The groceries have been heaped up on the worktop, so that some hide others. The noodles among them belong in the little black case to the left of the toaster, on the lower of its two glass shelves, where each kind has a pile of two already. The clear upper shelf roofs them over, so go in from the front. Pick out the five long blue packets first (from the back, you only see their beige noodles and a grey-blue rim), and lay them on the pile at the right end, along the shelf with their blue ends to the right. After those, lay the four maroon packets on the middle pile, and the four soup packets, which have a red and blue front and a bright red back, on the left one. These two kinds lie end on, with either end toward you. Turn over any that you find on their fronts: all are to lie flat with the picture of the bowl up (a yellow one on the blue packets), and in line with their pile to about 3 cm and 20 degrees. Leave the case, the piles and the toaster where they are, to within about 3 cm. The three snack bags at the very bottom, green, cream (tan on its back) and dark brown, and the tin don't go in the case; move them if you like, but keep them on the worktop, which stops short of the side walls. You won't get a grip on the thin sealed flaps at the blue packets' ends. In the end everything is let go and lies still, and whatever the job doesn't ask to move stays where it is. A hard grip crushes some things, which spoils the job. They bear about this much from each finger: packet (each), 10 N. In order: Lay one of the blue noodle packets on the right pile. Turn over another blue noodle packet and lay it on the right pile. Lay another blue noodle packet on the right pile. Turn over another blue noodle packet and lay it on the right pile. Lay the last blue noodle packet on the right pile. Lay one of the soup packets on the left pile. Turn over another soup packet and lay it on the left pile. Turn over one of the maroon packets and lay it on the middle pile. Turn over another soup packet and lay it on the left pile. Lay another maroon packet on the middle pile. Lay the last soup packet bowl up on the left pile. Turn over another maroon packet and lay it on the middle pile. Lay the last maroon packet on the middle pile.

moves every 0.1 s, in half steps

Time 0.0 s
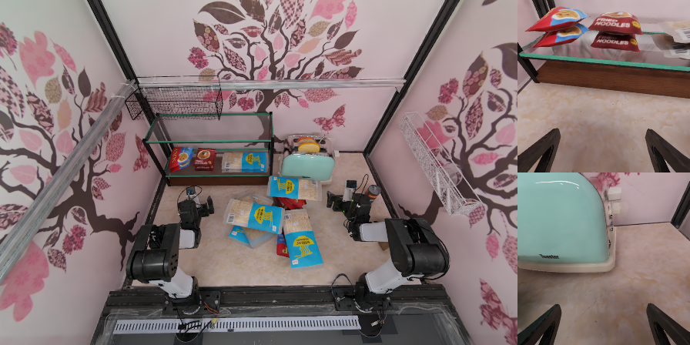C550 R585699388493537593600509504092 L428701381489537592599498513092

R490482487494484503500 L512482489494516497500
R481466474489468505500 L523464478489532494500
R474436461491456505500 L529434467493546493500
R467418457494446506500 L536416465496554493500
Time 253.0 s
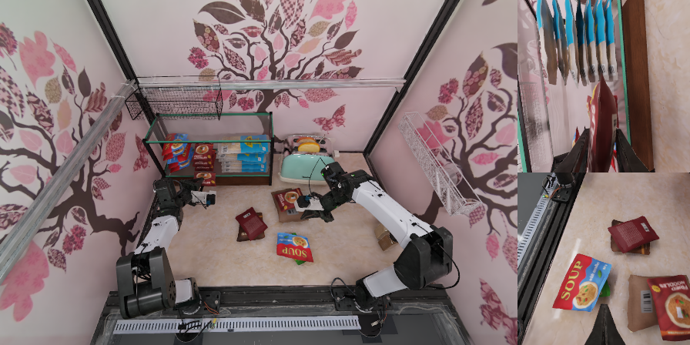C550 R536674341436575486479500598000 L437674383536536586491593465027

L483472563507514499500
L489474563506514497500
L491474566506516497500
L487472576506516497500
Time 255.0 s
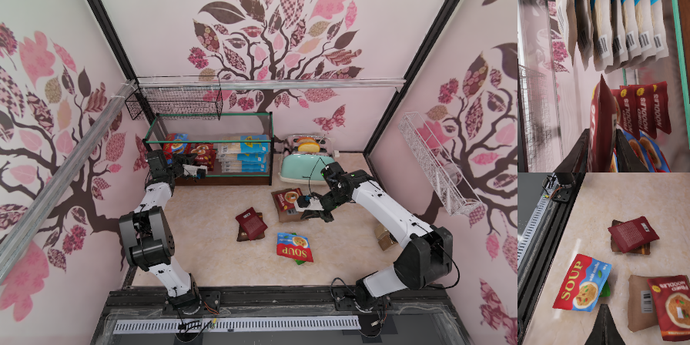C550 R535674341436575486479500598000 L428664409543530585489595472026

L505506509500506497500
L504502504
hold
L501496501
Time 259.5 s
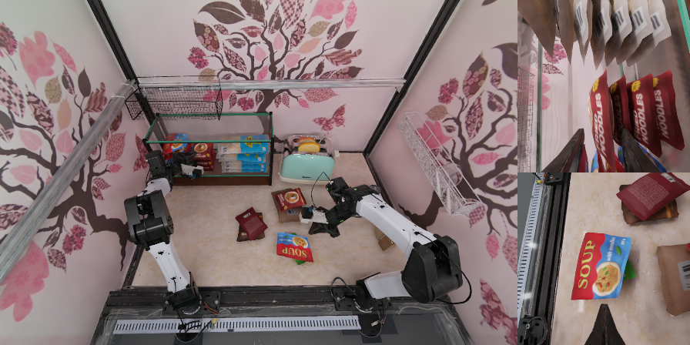C550 R544688332443581484496517599000 L423674417555525580490597477040

R537538481496524482500 L488482401503506503500
R530528491499520484500 L489476422504504502500
R531528489496520484500 L510482427504508502500
R531530487495520483500 L533492427503512503500
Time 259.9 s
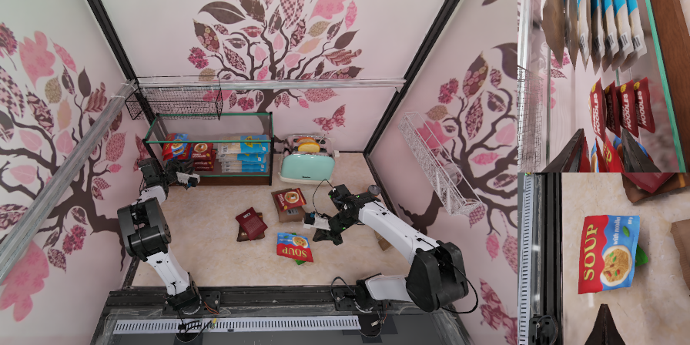C550 R549693327447583484507523597000 L423673406557524579490597477040

R537538475492522480500 L550502416500514503500
R530528482496518484500 L540494434503510503500
R521514496502512490500 L545494437503510503500
R511502509507506493500 L558500439503512503500
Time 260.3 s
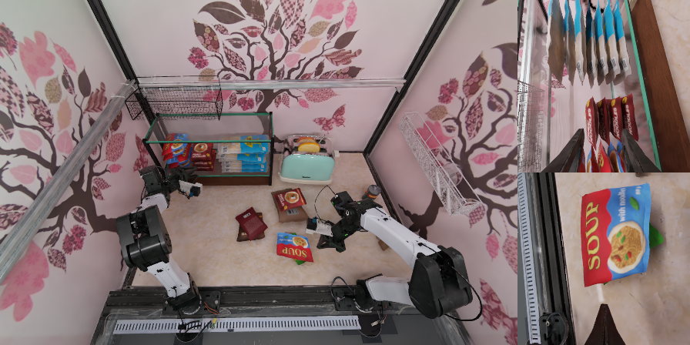C550 R552698323451585482515529595000 L429675397560525576489597477040

R508500511509504495500 L571506432500516503500
R507498510509502495500 L555498447503512503500
R507498510507502496500 L552496450504512504500
R505498509507502496500 L555504445501512504500
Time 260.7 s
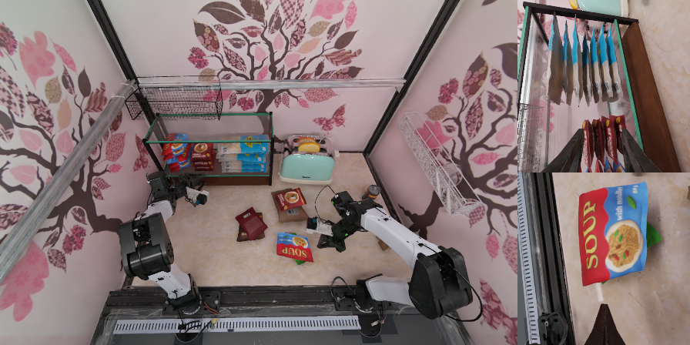C550 R553698324451586483516528595000 L438678389565526571487596477040

R504498507507502496500 L568510435501514504500
R503498506 L551504449501510504500
R501500504 L549504453501510504500
L552504453501510504500
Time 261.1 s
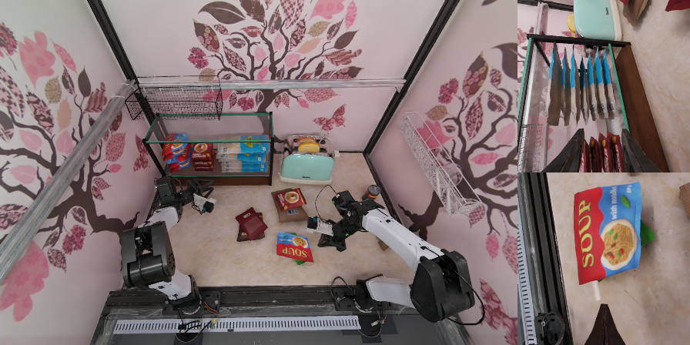C550 R553697325453587486518524595000 L448679382570527566484596477040

L566512442500512503500
L551508454501508504500
L548506457501508504500
L548508457501508504500
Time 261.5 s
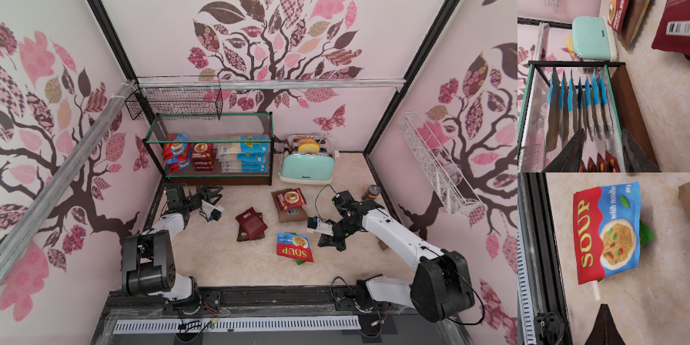C550 R553697325453587487518524595000 L458681375575528560482596478040

L562514446500512503500
L546510456500508503500
L546508459500508503500
L549510456501510504500
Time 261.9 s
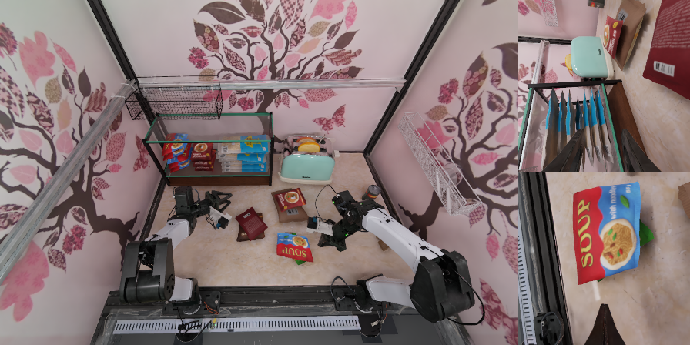C550 R553697325453587487518524595000 L468684368580529553479596480040

L562514446500514503500
L546512459500508503500
L545512460500508503500
L548512457498510504500
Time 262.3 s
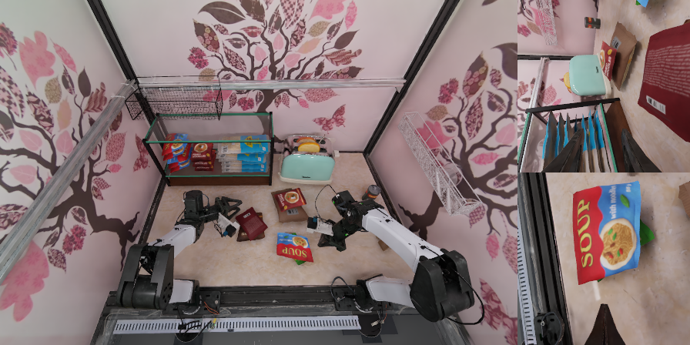C550 R553697325453587486518525595000 L478686361584530545476595482040

L559514449498514504500
L542510460498510504500
L540514461498510504500
L545516457500514506500
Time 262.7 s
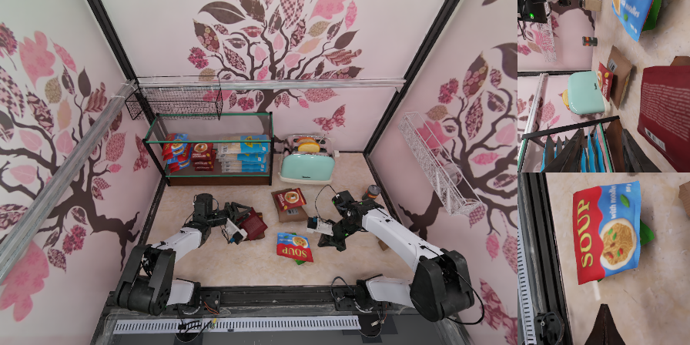C550 R553697325453587486518525595000 L488688354588532536472595484040

L558520445498520507500
L543518456500514506500
L542520457501514507500
L545526454501516510500
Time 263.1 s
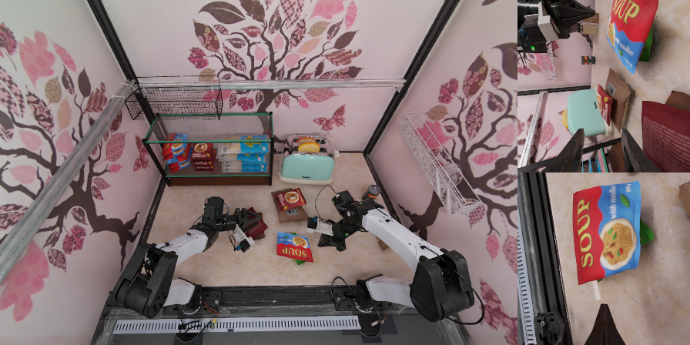C550 R553697325453587486518525595000 L496689347591533526469594487040

L552528450501520510500
L539526460501516510500
L532522470503512509500
L527516477506512506500
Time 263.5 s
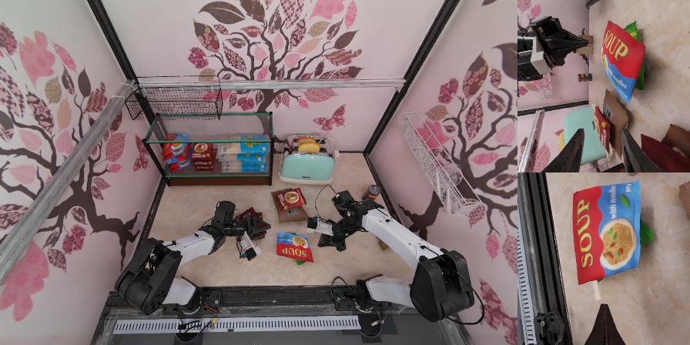C550 R553697325453587486518525595000 L505693338592537513464593491040

L526514478506512506500
L523508484506510506500
L519500491507506504500
L516498493506504503500
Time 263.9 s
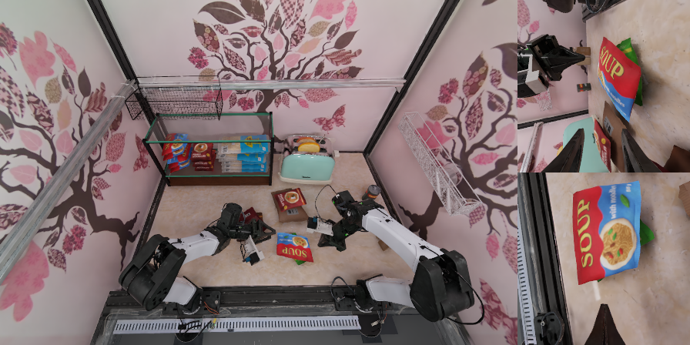C550 R553697325453587486518525595000 L510695335592538507462592495040

L511504495506504503500
L511504495504504504500
L511502495506504503500
L513498496506504503500
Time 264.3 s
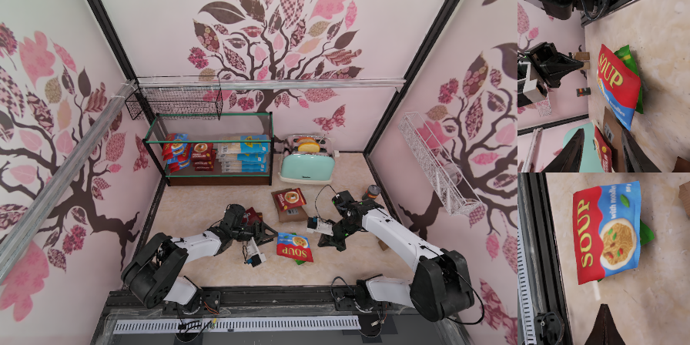C550 R553697325453587486518525595000 L512696333592539504461592496040

L507500499
L503500503
L498500504
L498500504
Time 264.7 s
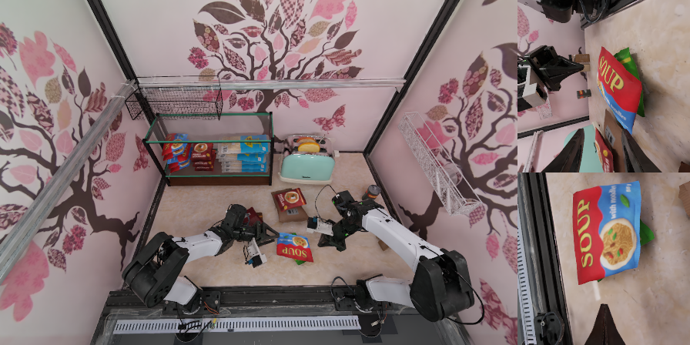C550 R553697325453587486518525595000 L513696332592539503461592497040

L498500504
L498498504
hold
hold
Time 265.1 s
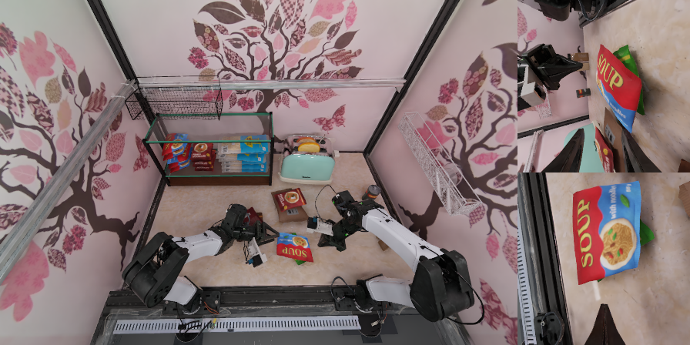C550 R553697325453587486518525595000 L513696333591540504460592498040

hold
hold
hold
L500496500
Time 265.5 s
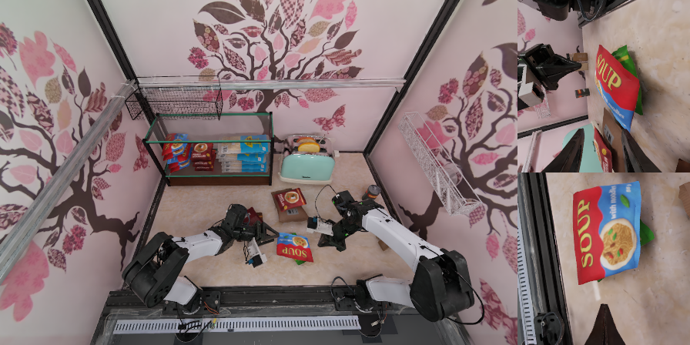C550 R553697325453587486518525595000 L512696333591541504459591498040

L500496500
R493526504 L494512500503500497508
R486550508501498501500 L492530500503500497508
R486568503 L493540498503498497500
R490570498500500500500 L497554494
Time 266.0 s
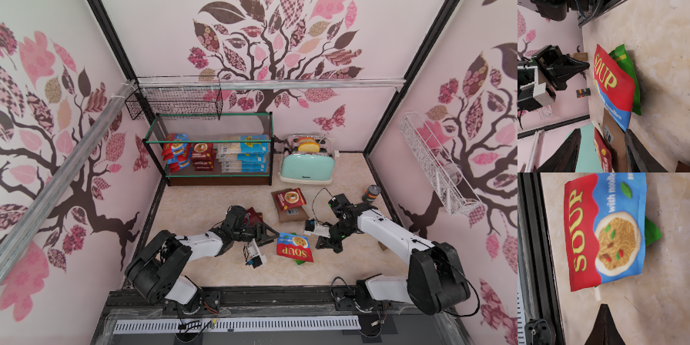C550 R552704325453587484517526595000 L512699333592540505460592499047

R482544504 L513538496501498501500
R471522511 L527520502501496501500
R467508512 L535510497
R474506508 L535508499
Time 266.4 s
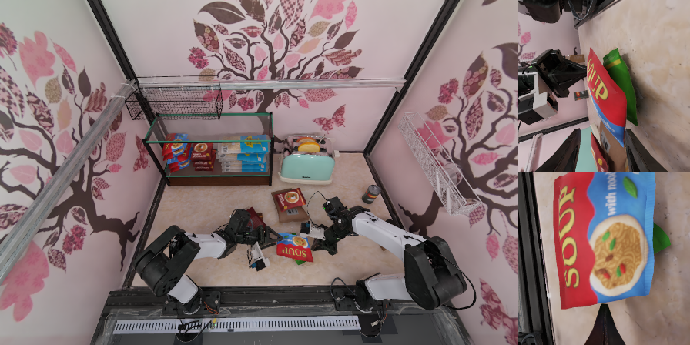C550 R549708325453587485516525595000 L515701331591540505459591501047

R480504508 L532508502496494498500
R486502508 L528506503496496498500
R489500508 L530504496
R488498511506500503500 L531502492
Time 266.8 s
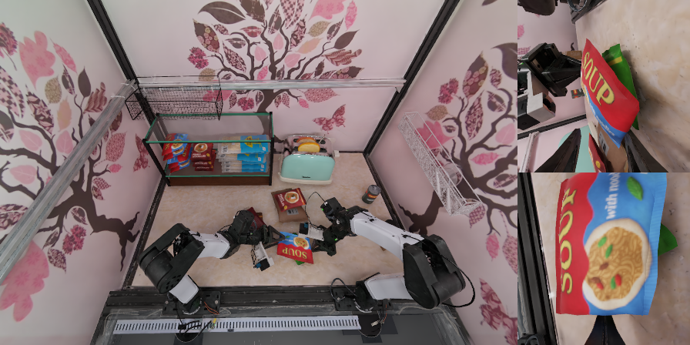C550 R548709324455587483518528594000 L518703333590542509458591499047

R487498512507500504500 L533500488496504496500
R486498514507500504500 L534498484494506494500
R486496514508500506500 L534496481494508494500
R484496515508500506500 L532496478494510494500
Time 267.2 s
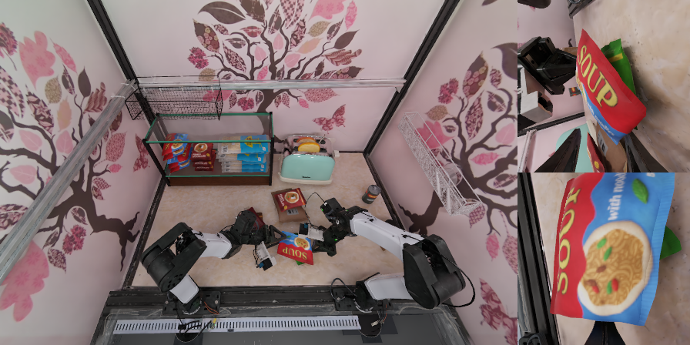C550 R548709324455588483519528594000 L519704334589543511457590498047

R485496517508500506500 L529494478496512493500
R487496515508500506500 L529492475496512493500
R488496517508500506500 L527492474495512491500
R491496514507500504500 L527490474495514491500
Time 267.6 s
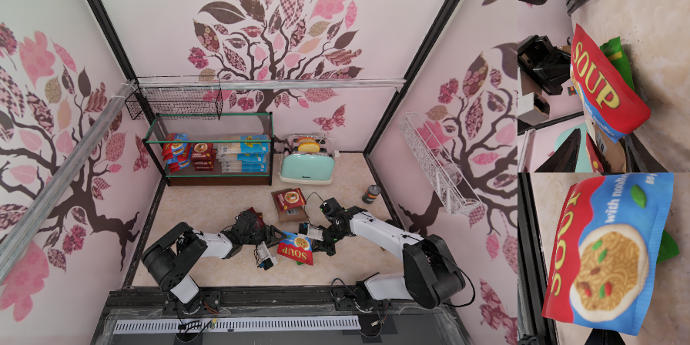C550 R548709324455588484519527595000 L520704334589544512456590497047

R490496513506500506500 L527490474495514491500
R494498508 L525488474496514490500
L522488476496514490500
R509502489496500496500 L507496490496506496500
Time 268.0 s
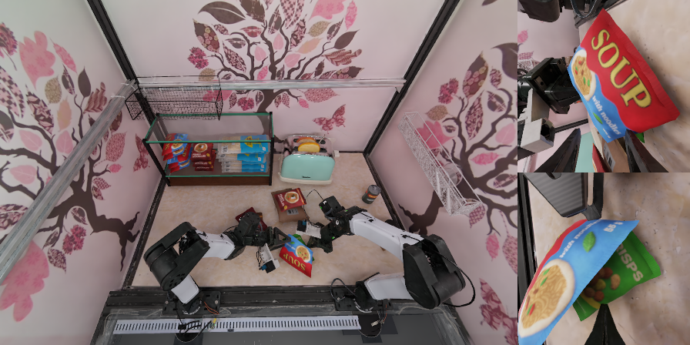C550 R545708328450586489517522596000 L524702330591540505460592500047

R513504485493500493500 L497504503
R513504485493500493500 L494508506
R512504486493500493500 L493510507
R510504490494500494500 L494508506
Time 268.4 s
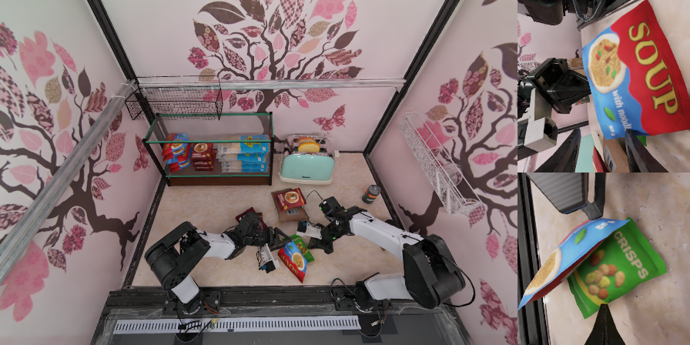C550 R546708326451586487517525595000 L524702330592540503460592499047

R509502495 L496508504
R506502500 L496506504
R506502503 L496506504
R503502503 L497506503
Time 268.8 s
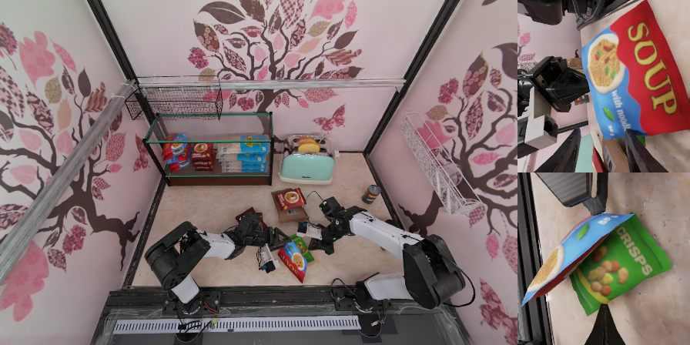C550 R546708326452587486518525595000 L524702330592540504460592499047

L497506503
L497504503
hold
hold
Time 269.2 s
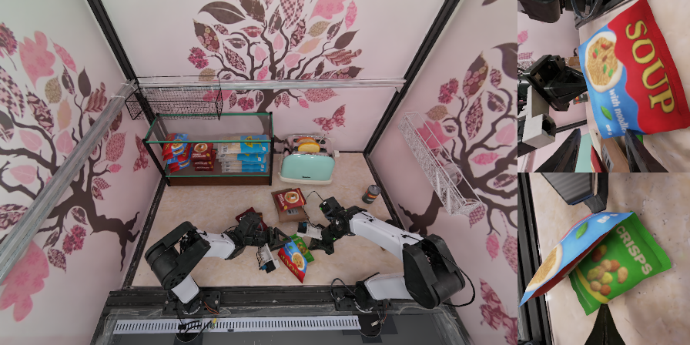C550 R546709326453587486518525595000 L524703330591541504459591498047

hold
hold
R510472493493508501540 L476490492497502500511
R519446485483518502540 L454478483494502503511
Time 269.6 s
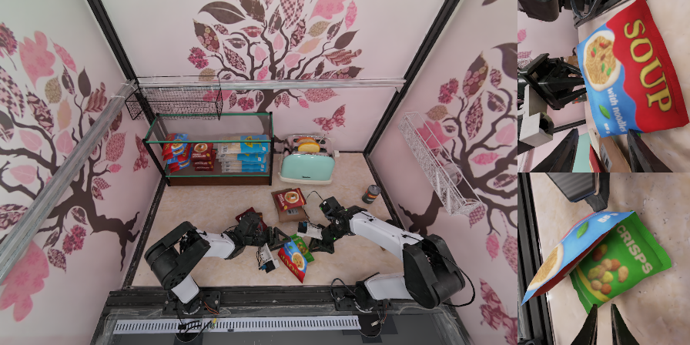C550 R547707326453587485519526595027 L522703330591542505458591497055

R526428478479524504532 L441470476491504503506
R520428481477534508508 L433458482499506499500
R513442479476538509500 L435464490501506499500
R505462482477532508500 L446482490501506499500
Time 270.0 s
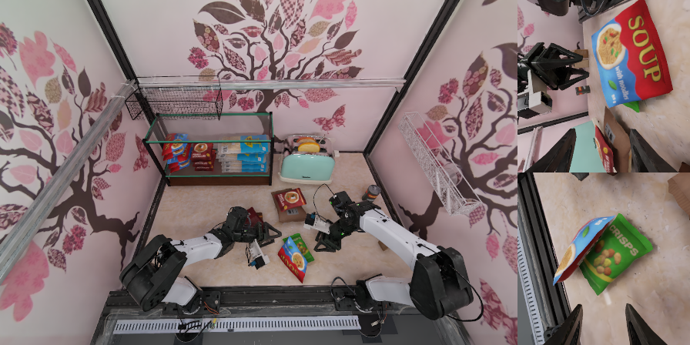C550 R551698326450585487532533589047 L513695332591540509460591497058

R498468480477538508500 L471496481500510500500
R492466480476544509500 L489506474497512500500
R488460479474552511500 L495506477497510500500
R486462477471554511500 L496502482497508500500
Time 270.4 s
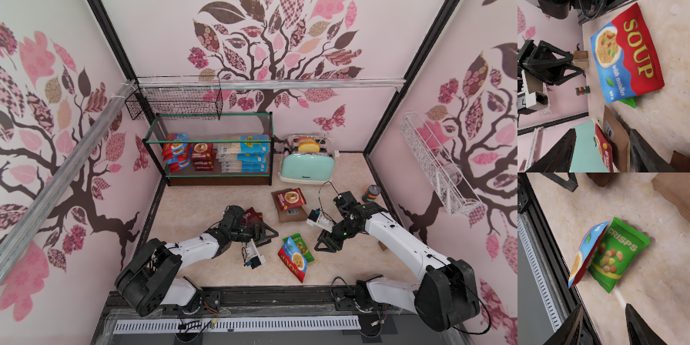C550 R550693324445583491548540578047 L510695332591541507459591498058

R489474480476542509500 L496502484499506499500
R486480480476538509500 L497500486
R485482481479534509500 L497498489
R485482481480534511500 L499494493
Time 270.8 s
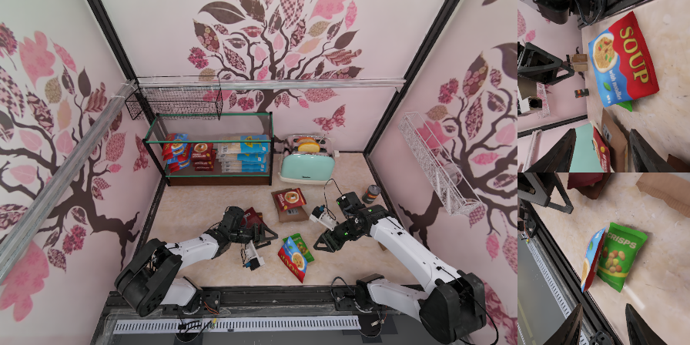C550 R549690323442581494560548564047 L510696330591541504459591497058

R486486483484526510500 L500494497
R486488486483526508500 L499496499
R485490484481528507500
R485488484481530507500
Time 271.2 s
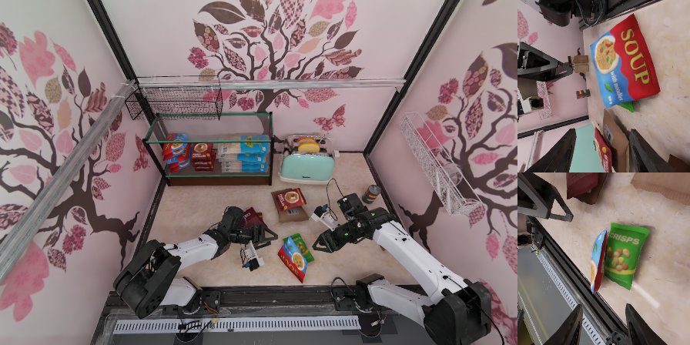C550 R548688322440580496567553552047 L510695329591541504460591498058

R486488488486526505500
R492492494490518504500
R493498498493512504500
R494500500497508503500
